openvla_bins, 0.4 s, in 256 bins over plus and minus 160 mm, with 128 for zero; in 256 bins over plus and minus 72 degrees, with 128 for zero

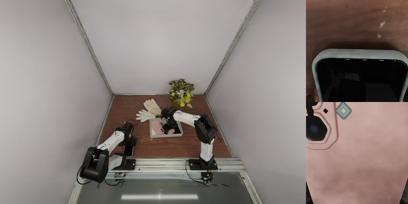R 151 252 913, 2 67 74, 82 -44 37, 74. L -204 361 848, 1 65 76, 100 0 0, 94. Camera 893, -1 -65 -76

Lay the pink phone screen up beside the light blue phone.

126 105 101 127 127 129 152 130 107 105 128 130 126 255
